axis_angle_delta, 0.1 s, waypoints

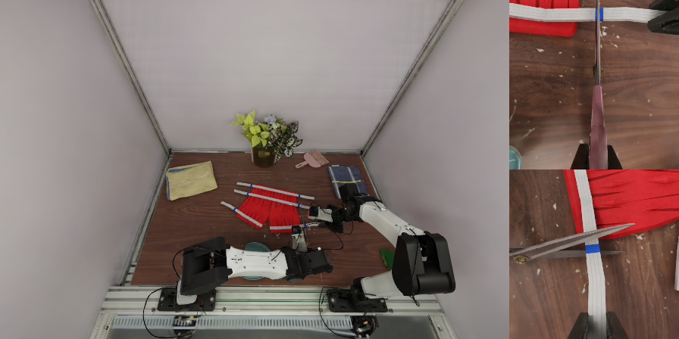R 270 -216 73, 12 44 -89, 99 -16 5, 12. L 143 -131 84, 49 -37 -79, -3 -91 41, 9. Camera -98 64 895, 63 0 -78, 0 -100 0

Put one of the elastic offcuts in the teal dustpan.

right position: -0.1 0.0 0.0; rotation: -0.85 -0.19 -0.49 0.5; gripper: 0.7
left position: -0.2 -0.5 -0.4; rotation: -0.23 -0.90 0.36 4.0; gripper: 0.0
